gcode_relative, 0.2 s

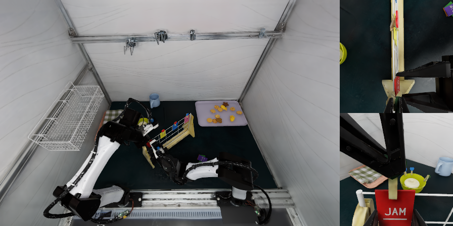R 232 150 191, 78 62 -8, 63 -78 1, 36. L 237 162 259, 32 -36 -88, -80 -60 -5, 7. Camera -121 33 895, 64 1 -77, -1 -100 -2

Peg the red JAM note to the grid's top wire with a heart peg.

T1 G91 G1 X0.0 Y0.0 Z-0.3 A0.0 B0.0 C0.0 S24.3
T2 G91 G1 X1.6 Y0.8 Z0.4 A-0.2 B-0.3 C0.5 S0.0
